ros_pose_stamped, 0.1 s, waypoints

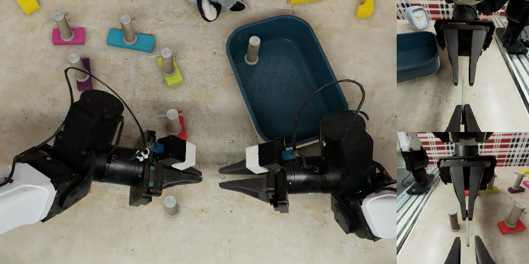R 211 -43 102, 2 98 -20, 100 -2 0, 15. L 213 12 104, -3 -91 -42, -100 3 0, 3. Camera -2 0 853, 36 0 -93, 0 -100 0
right_pose: {position: {x: 0.2114, y: -0.0426, z: 0.1017}, orientation: {x: -0.554, y: -0.544, z: -0.449, w: 0.442}}
right_gripper: {position: 0.0153}
left_pose: {position: {x: 0.2132, y: 0.0118, z: 0.1040}, orientation: {x: 0.588, y: -0.604, z: 0.373, w: 0.387}}
left_gripper: {position: 0.0032}

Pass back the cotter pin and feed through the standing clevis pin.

right_pose: {position: {x: 0.2112, y: -0.0428, z: 0.1016}, orientation: {x: -0.553, y: -0.543, z: -0.453, w: 0.440}}
right_gripper: {position: 0.0000}
left_pose: {position: {x: 0.2130, y: 0.0122, z: 0.1031}, orientation: {x: 0.594, y: -0.600, z: 0.373, w: 0.385}}
left_gripper: {position: 0.0000}
